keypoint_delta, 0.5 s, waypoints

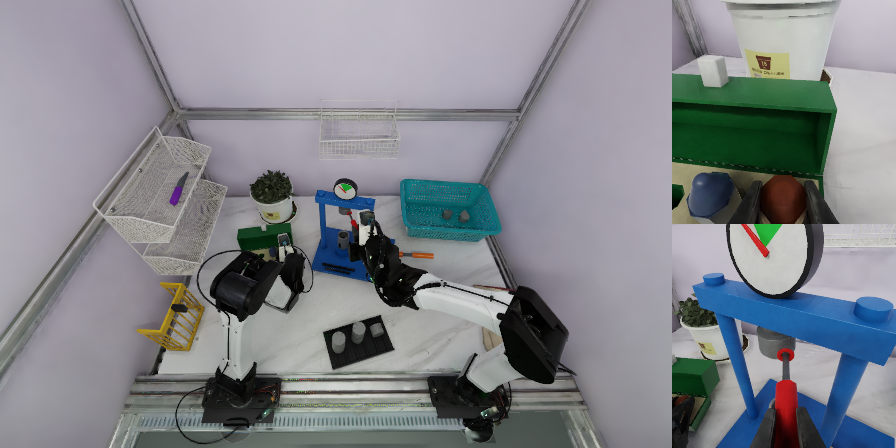R 63 627 491, -29 20 94, 96 1 29, 14. L -177 817 551, -29 25 92, 96 2 29, 26. Camera 869, 0 77 63, 100 0 0

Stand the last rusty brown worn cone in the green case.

R500500500514500504486499496 L492493477516493501534494515
